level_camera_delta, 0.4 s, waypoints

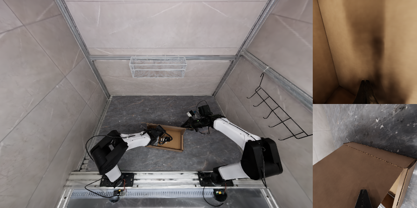R 192 666 352, -76 64 13, 62 77 -13, 0. L -11 786 326, 6 89 45, -11 45 -88, 0. Camera 801, 0 76 65, 100 0 0

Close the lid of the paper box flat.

R498498501501499501500 L492520480489503503500
